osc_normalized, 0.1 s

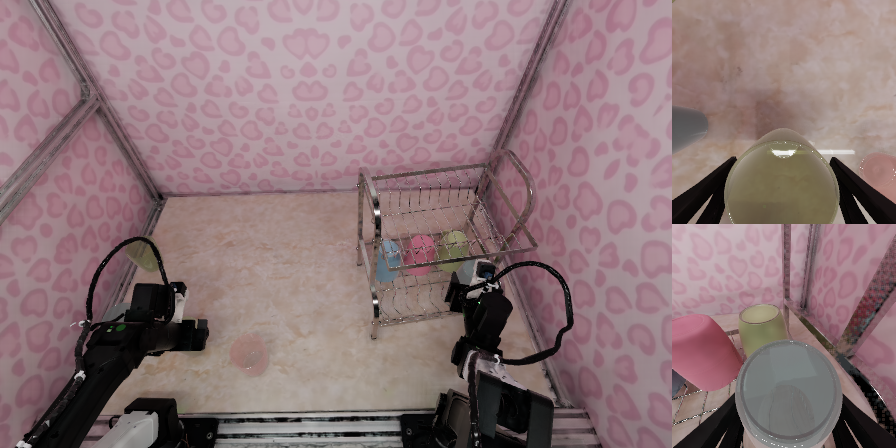R 313 -401 124, 95 -19 -26, -19 -98 0, 73. L 202 297 80, 41 0 -91, 0 -100 0, 93. Camera -132 -77 875, 64 1 -76, -1 -100 -2

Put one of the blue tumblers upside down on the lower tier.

[-0.018, 0.012, -0.065, 0.022, 0.049, 0.004, -0.82, 0.000, 0.000, 0.000, 0.000, 0.000, 0.000, -0.11]
